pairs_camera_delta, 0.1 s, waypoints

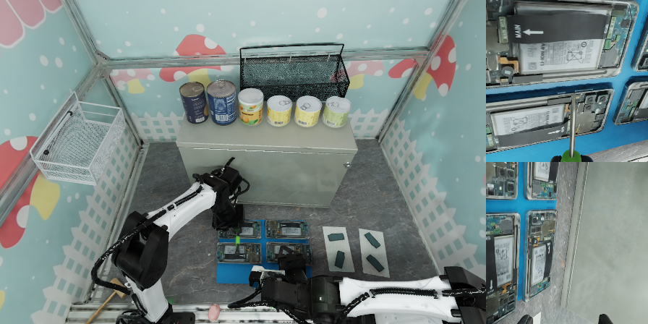R 121 272 746, -12 -29 95, -10 -95 -30, 40. L -19 228 858, 33 69 64, 94 -24 -23, 10. Camera 908, -3 -62 -78

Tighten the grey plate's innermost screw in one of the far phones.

R: position x=-20 y=-4 z=-12 rotation rx=+11.2 ry=+5.8 rz=-15.0 grip=-1 | L: position x=+47 y=-16 z=-19 rotation rx=-4.2 ry=+1.3 rz=-8.5 grip=-10
